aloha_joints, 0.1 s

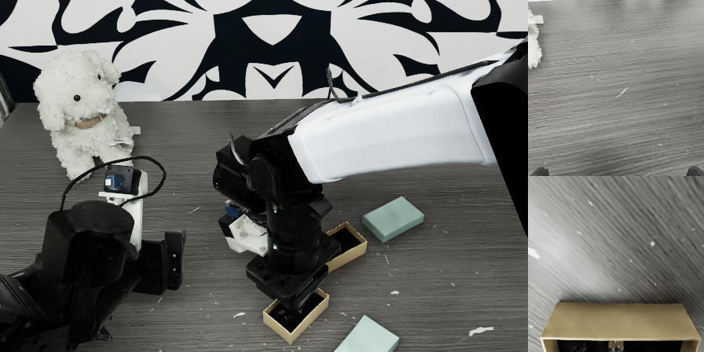R joints 50 112 78 -57 0 2, 231 -34 34, 0 -1 -100, 75 -66 0, 7. L joints -42 74 16 30 -32 -15, 292 154 91, 90 -12 -42, -14 -99 -1, 76. Camera -138 -25 570, 75 5 -66, 3 -100 -4
[-0.735, 1.283, 0.282, 0.525, -0.551, -0.265, 0.84, 0.873, 1.961, 1.369, -0.990, -0.001, 0.028, 0.08]

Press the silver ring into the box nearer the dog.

[-0.735, 1.283, 0.282, 0.525, -0.551, -0.265, 0.84, 0.873, 1.961, 1.367, -0.987, -0.001, 0.028, 0.02]
